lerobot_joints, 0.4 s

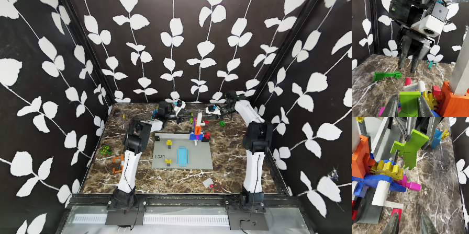R joints 4 130 118 -66 -49 -97, 475 -150 163, 11 77 -63, 94 12 30, 25. L joints -21 133 88 40 67 -3, 463 -33 182, 4 -100 -2, -99 -5 14, 23. Camera -124 59 883, 63 0 -77, 1 -100 1
{"right_j1.pos": 4.3, "right_j2.pos": 130.1, "right_j3.pos": 118.1, "right_j4.pos": -65.8, "right_j5.pos": -49.1, "right_j6.pos": -96.8, "right_grip.pos": 27, "left_j1.pos": -20.7, "left_j2.pos": 132.8, "left_j3.pos": 87.6, "left_j4.pos": 39.5, "left_j5.pos": 67.2, "left_j6.pos": -2.7, "left_grip.pos": 25}

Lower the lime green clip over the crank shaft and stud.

{"right_j1.pos": 4.3, "right_j2.pos": 130.1, "right_j3.pos": 118.1, "right_j4.pos": -65.8, "right_j5.pos": -49.1, "right_j6.pos": -96.8, "right_grip.pos": 27, "left_j1.pos": -21.5, "left_j2.pos": 133.1, "left_j3.pos": 88.6, "left_j4.pos": 42.4, "left_j5.pos": 69.0, "left_j6.pos": -2.0, "left_grip.pos": 0}
